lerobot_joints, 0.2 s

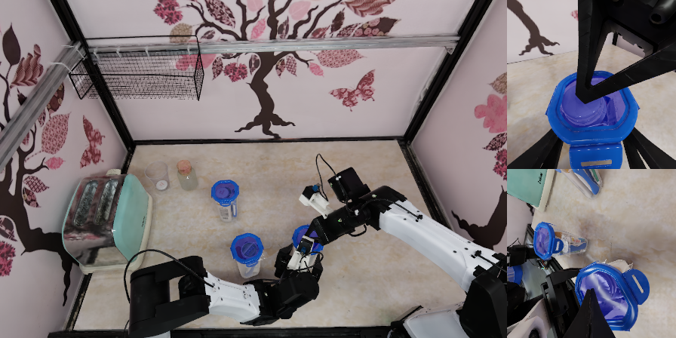R joints 28 81 61 -49 -32 4, 231 -81 160, 2 62 -79, 51 -69 -52, 0. L joints -77 103 43 30 -47 -22, 210 -74 108, 84 -42 -34, -45 -89 -2, 72. Camera -125 51 882, 64 1 -77, -1 -100 -2
{"right_j1.pos": 27.9, "right_j2.pos": 80.7, "right_j3.pos": 61.4, "right_j4.pos": -49.3, "right_j5.pos": -32.3, "right_j6.pos": 3.7, "right_grip.pos": 0, "left_j1.pos": -77.2, "left_j2.pos": 102.8, "left_j3.pos": 42.7, "left_j4.pos": 29.8, "left_j5.pos": -46.8, "left_j6.pos": -22.0, "left_grip.pos": 78}

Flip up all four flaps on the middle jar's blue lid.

{"right_j1.pos": 27.9, "right_j2.pos": 81.2, "right_j3.pos": 61.0, "right_j4.pos": -51.0, "right_j5.pos": -31.5, "right_j6.pos": 3.9, "right_grip.pos": 0, "left_j1.pos": -77.1, "left_j2.pos": 100.3, "left_j3.pos": 43.6, "left_j4.pos": 28.0, "left_j5.pos": -47.0, "left_j6.pos": -21.5, "left_grip.pos": 78}
